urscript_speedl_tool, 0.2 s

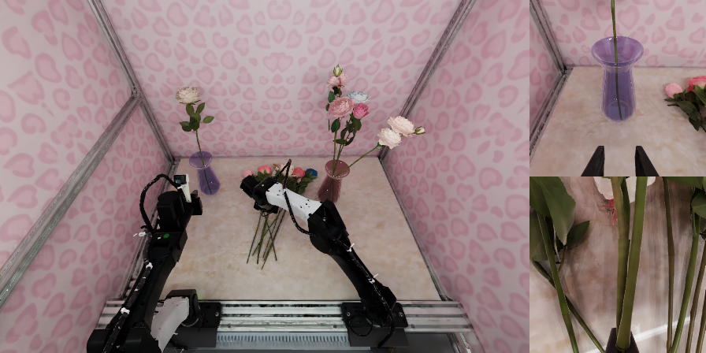R 12 842 524, 17 92 37, 95 -5 -31, 3. L -272 645 463, -3 38 93, 100 0 4, 26. Camera 885, -1 77 64, 100 2 0

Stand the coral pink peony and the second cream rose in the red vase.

speedl(in_tool([0.108, 0.013, -0.192, 0.03, 0.63, -0.10]), a=5) # right
rq_move(255) # right
speedl(in_tool([0.000, 0.000, 0.000, 0.00, 0.00, 0.00]), a=5) # left
rq_move(184) # left
